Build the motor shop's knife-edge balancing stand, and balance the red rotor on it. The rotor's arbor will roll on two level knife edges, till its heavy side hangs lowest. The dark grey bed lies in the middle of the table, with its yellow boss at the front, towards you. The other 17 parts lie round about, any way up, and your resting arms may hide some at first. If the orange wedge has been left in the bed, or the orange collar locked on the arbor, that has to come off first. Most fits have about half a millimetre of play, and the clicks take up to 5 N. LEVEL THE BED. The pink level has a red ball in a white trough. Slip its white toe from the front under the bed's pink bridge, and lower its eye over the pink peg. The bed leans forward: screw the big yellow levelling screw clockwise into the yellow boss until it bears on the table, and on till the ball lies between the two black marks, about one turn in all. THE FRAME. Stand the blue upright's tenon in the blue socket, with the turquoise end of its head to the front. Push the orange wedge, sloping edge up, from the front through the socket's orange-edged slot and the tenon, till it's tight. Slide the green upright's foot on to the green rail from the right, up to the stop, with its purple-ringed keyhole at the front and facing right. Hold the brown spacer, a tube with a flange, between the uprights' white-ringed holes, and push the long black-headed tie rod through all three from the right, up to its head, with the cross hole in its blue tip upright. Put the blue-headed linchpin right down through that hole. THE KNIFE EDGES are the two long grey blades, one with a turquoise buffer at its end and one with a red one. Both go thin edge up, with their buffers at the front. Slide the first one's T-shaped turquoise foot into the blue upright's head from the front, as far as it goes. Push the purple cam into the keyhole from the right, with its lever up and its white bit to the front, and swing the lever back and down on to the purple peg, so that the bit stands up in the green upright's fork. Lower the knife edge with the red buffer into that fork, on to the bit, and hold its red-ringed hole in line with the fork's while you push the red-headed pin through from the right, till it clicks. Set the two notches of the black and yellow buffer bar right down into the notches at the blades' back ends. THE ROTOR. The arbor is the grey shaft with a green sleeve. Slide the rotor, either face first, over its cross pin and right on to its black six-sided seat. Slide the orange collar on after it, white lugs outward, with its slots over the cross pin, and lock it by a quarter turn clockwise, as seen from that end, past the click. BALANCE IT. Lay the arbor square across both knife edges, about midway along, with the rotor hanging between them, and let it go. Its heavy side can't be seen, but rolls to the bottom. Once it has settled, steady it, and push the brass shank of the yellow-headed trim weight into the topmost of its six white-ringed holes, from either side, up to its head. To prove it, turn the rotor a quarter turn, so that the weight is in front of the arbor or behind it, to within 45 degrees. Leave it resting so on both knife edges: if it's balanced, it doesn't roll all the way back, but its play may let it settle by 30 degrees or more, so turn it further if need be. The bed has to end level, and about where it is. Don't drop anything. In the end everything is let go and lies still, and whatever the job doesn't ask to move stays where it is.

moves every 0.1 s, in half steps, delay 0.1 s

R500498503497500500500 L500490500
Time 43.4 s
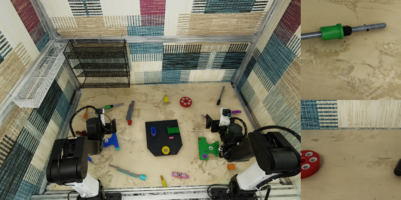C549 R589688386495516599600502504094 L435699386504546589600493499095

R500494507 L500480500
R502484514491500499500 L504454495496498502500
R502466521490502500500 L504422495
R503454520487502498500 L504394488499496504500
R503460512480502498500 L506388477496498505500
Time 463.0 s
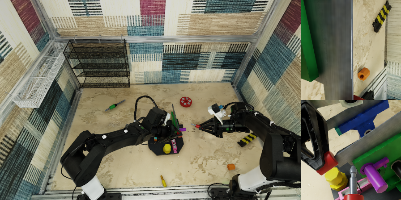C549 R558675358406532514527537589014 L534682351583554513555416497023

L500500500498500499506
L499500502496500499500
L499500502491500499500
L502500501487502498500
L502496501484502498500
L502492501482502497500
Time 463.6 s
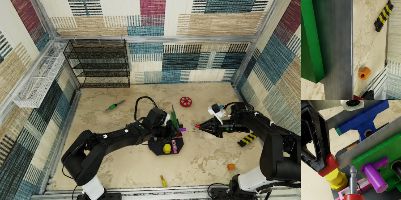C549 R558675358406532514527537589014 L534683351583554511555416499023

L500488503484502498500
L500488503484502498500
L502490501487502501500
L501492498490502500500
L501492498493502500500
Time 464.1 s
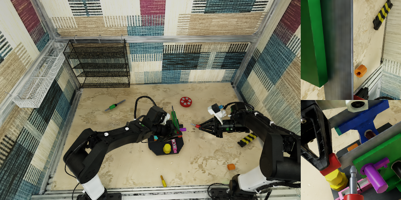C549 R558675358406532514527537589014 L534683352584554508554416504023

L500492497493502500500
L500492497493502500500
L502494497
L502494497
L502494497
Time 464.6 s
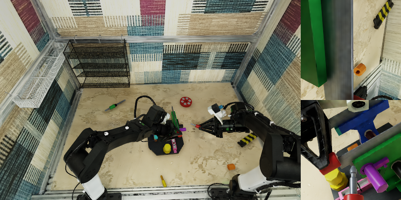C549 R558675358406532514527537589014 L534682352584554507554416507023

L501496498
L501496498
hold
hold
hold
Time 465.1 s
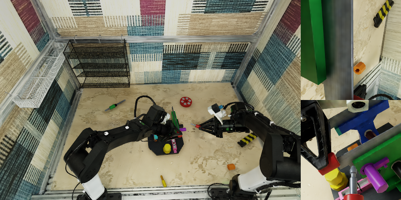C549 R558675358406532514527537589014 L534682352584554505554416507023

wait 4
L502496501
L500494503
L499492504
L499492504
L499494504
L498494503
L499494504
L499494504
L499496504
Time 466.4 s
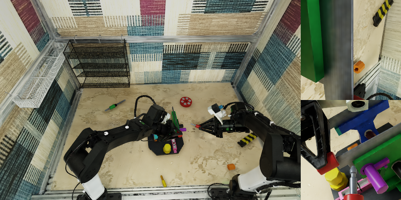C549 R558675358406532514527537589014 L534682351584554505554416508023

L498496503
L499498502
hold
L499498502504500501500
L498498503
L498498503
L498498503
L499498502
